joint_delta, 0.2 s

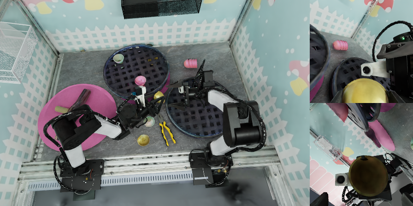R joints 3 87 42 -11 -78 76, 278 -130 157, 9 98 -18, -68 -8 -73, 91. L joints -58 107 35 73 -8 -31, 278 -75 149, 66 -75 -1, -63 -57 52, 55. Camera -139 -50 899, 46 -1 -89, -6 -100 -2

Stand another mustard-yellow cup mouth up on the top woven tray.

R499500502497496496501 L500500500500500500490
